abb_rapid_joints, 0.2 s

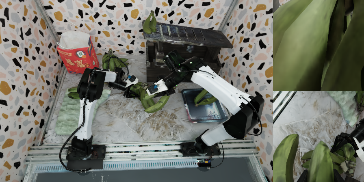R joints 33 85 83 -66 -31 -83, 221 -54 237, -2 60 -80, 85 44 31, 35. L joints -19 136 88 -38 74 78, 349 12 51, -30 -92 -26, -95 27 14, 61. Camera -179 46 851, 56 -2 -83, -3 -100 0
T_ROB_R: MoveAbsJ [33.0,84.7,82.6,-66.5,-31.0,-83.2], vmax, fine, tool0;
T_ROB_R: g_MoveTo 35.2;
T_ROB_L: MoveAbsJ [-19.3,135.8,87.7,-38.1,74.3,77.7], vmax, fine, tool0;
T_ROB_L: g_MoveTo 61.1;

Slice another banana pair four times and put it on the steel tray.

T_ROB_R: MoveAbsJ [18.2,79.9,81.3,-68.6,-40.8,-78.0], vmax, fine, tool0;
T_ROB_R: g_MoveTo 28.3;
T_ROB_L: g_MoveTo 54.4;
